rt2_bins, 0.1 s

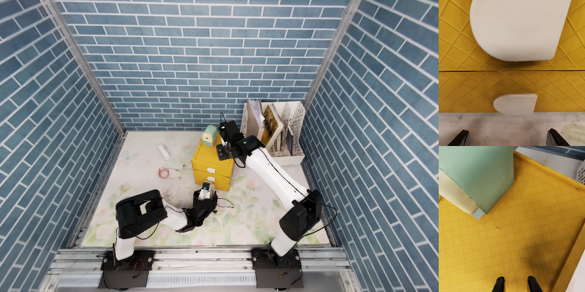R 378 -94 263, 59 19 -79, 29 -96 -1, 19. L 289 -17 37, 88 -23 -41, -26 -97 -2, 63. Camera -117 -51 891, 64 -2 -77, -1 -100 2

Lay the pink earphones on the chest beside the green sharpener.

0 125 126 135 128 126 128 137 127 137 132 129 132 131 53
